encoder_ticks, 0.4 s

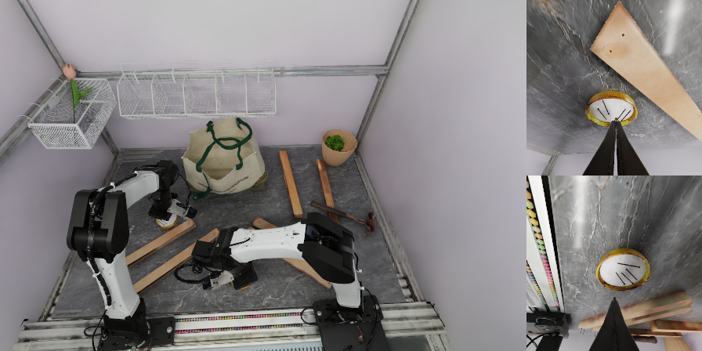R joints 72 110 78 -66 8 -33, 121 -9 61, 8 -17 -98, 96 27 3, 0. L joints -9 113 79 -54 -11 97, 365 276 46, 6 18 -98, -96 27 0, 0. Camera -135 -24 855, 63 -7 -77, -10 -99 2
2868,3304,2940,1299,2140,1669,0,1941,3330,2946,1429,1924,3146,0

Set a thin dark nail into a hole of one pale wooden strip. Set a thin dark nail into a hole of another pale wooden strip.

2770,3104,2732,1523,2076,1669,0,1988,3213,2861,1447,2154,3076,0
